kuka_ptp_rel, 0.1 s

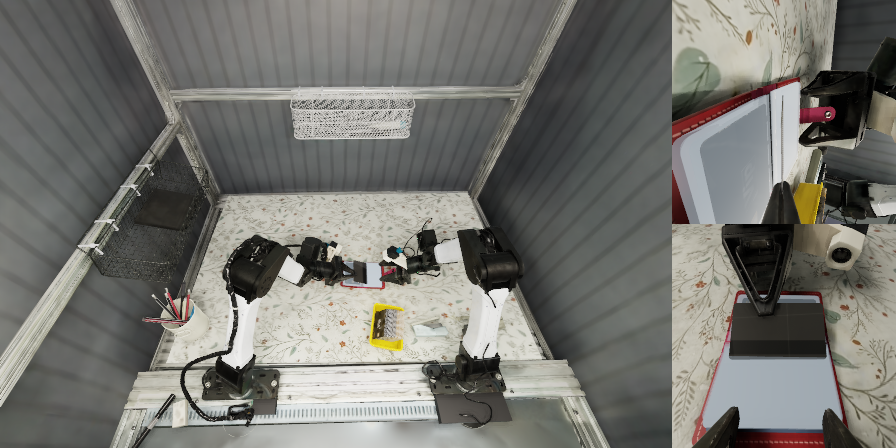R joints 5 118 54 -7 -60 -69, 340 -126 21, 8 88 -47, 100 -8 0, 53. L joints -28 124 53 33 53 -55, 330 -19 29, 5 -93 -37, -3 -38 93, 0. Camera -148 42 876, 64 -1 -77, -2 -100 -1

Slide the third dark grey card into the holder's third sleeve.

R: PTP_REL {A1 0.03, A2 0.00, A3 -0.01, A4 0.05, A5 0.01, A6 0.06}
R: GRIP(52.4)
L: PTP_REL {A1 -0.01, A2 0.10, A3 0.05, A4 -0.03, A5 0.07, A6 0.06}
L: GRIP(0.0)
